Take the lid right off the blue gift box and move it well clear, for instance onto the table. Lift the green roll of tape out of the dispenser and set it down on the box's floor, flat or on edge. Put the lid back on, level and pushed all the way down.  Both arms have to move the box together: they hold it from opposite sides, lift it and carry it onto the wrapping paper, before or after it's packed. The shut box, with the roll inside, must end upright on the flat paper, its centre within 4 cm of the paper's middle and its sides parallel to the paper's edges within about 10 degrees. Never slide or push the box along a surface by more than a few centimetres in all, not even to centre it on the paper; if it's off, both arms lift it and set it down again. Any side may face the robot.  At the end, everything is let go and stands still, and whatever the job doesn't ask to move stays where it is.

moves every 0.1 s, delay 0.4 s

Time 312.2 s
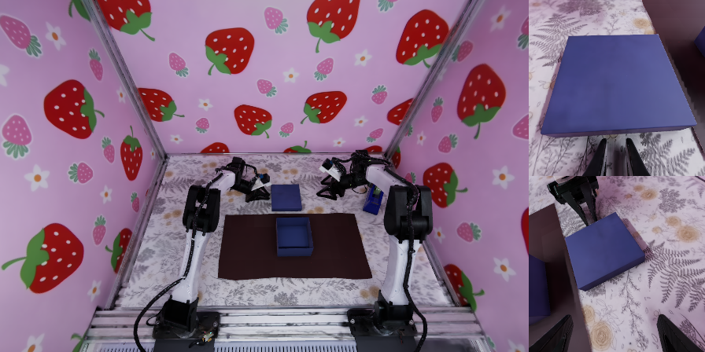C550 R556692397427565521545523586074 L501712400583555495496496400016

R556480511495534486495 L501493504503500501500
R557479510495534487493 L501495504
R558479509495534487495 L502500502
R559477507495534487492 L502502502
R559475507495534486495 L502501502
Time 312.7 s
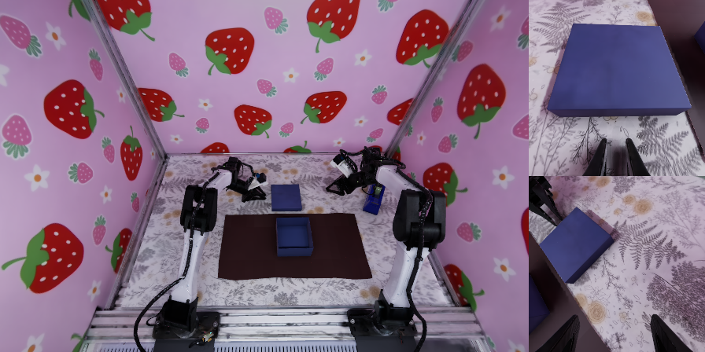C550 R567689399442574533571526566063 L497711400582558496498495400016

R559473508496534486495 L501501502
R560472508497535486500 L500502501
R561476506497535486500 L500504499
R562479504496535486500 L500505499
R562480504496535485500 L501505499
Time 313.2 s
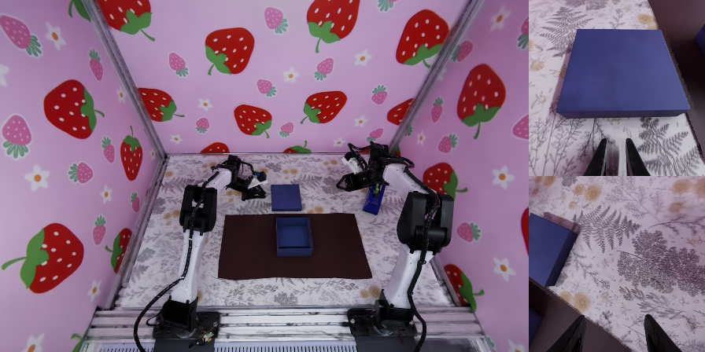C550 R579688400459583538589526538053 L497710401582558497498497400016

R562483504496535485500 L500504499
R562488503495535485500 L500504499
R563494502494535486500 L500504499
R554497501495528488500 L500504499
R552498499495526488500 L500504499
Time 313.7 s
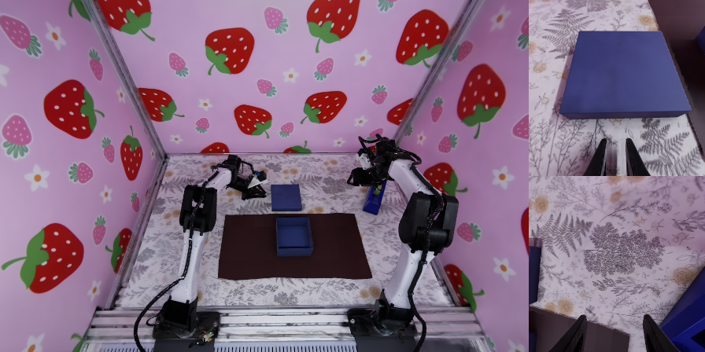C550 R590686401477589539597521509051 L497710401582558497498497400016

R549496498496525488500 L500504499
R549493500497524488500 L500504499
R544492500498520488500 L500503499
R543491500498519489500 L500502499
R541491499498517489500
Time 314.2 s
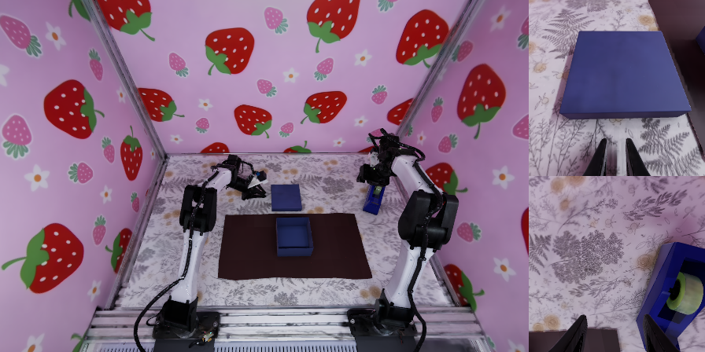C550 R600687401493593535597514482051 L497710401582558497498497400016

R541492499499517489500
R541492498499517489500
R541492498498517489500
R541491499499517489500
R538491498499515489500
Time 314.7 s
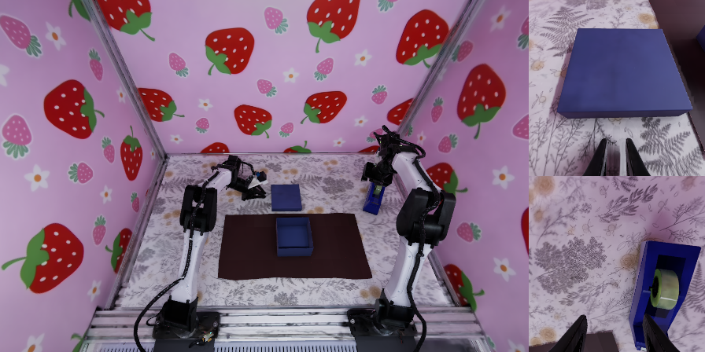C550 R605687402500595531594510468051 L497711401581558497498496400016

R535491496500512489500
R533490498501510490500
R532490499501509490500
R531490499501509490500
R531489499501509490500
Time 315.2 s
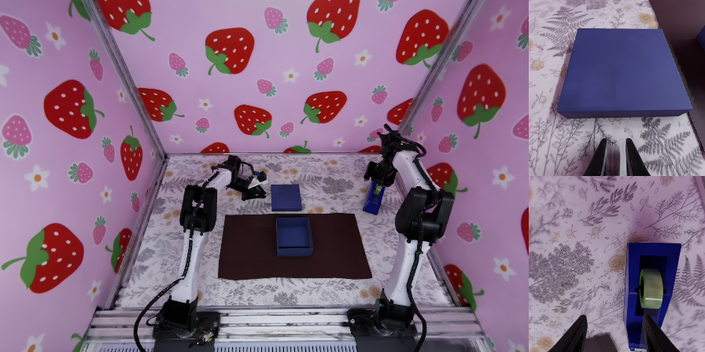C550 R608688402505596527591507459051 L497711401581558497498497400016

R528491499501507491500
R521494498501505492500
R512497498500503494500
R505498500500501496500
R502498500
